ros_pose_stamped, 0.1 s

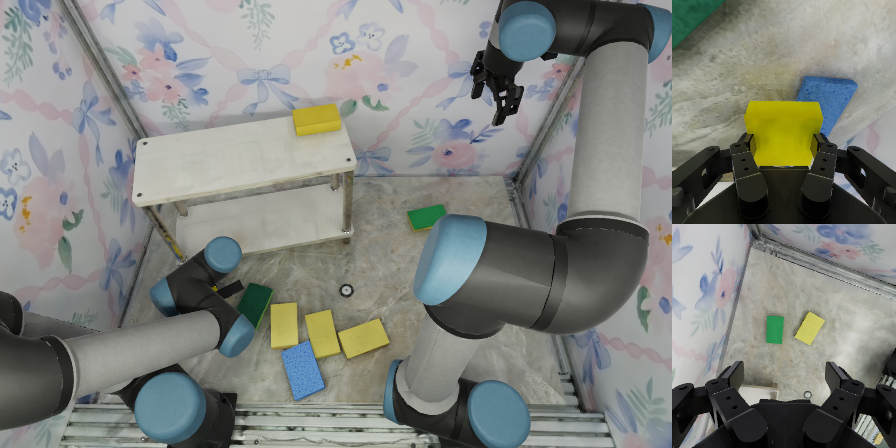R 560 -318 450, 1 0 -100, -95 -32 0, 85. L 337 366 56, 20 47 -86, -63 73 25, 55. Camera -147 -28 1034, 57 3 -82, 3 -100 -2
right_pose: {position: {x: 0.5603, y: -0.3180, z: 0.4505}, orientation: {x: 0.812, y: -0.583, z: 0.003, w: 0.000}}
right_gripper: {position: 0.0845}
left_pose: {position: {x: 0.3373, y: 0.3657, z: 0.0562}, orientation: {x: -0.308, y: 0.914, z: 0.197, w: 0.174}}
left_gripper: {position: 0.0545}

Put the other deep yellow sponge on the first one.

right_pose: {position: {x: 0.5606, y: -0.3179, z: 0.4503}, orientation: {x: 0.812, y: -0.583, z: 0.004, w: 0.000}}
right_gripper: {position: 0.0850}
left_pose: {position: {x: 0.3406, y: 0.3488, z: 0.0654}, orientation: {x: -0.272, y: 0.934, z: 0.182, w: 0.141}}
left_gripper: {position: 0.0443}
